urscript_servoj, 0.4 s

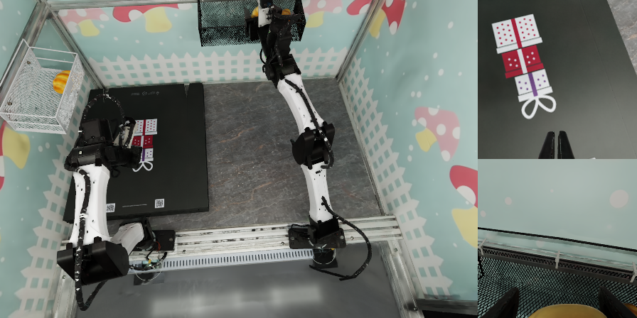R joints 19 137 145 3 5 -8, 648 -90 446, 95 25 19, 23 -97 13, 71. L joints 12 59 60 -61 14 23, 250 318 199, 51 -13 -85, -23 -97 1, 0. Camera -166 -7 965, 46 -2 -89, -2 -100 1
servoj([0.3287, 2.3825, 2.5393, 0.0475, 0.0807, -0.1373]) # right
rq_move(60) # right
servoj([0.2028, 1.0327, 1.0410, -1.0620, 0.2413, 0.3970]) # left
rq_move(255) # left

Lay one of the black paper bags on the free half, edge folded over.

servoj([0.3354, 2.1644, 2.2685, 0.1636, 0.0878, -0.1408]) # right
rq_move(57) # right
rq_move(254) # left
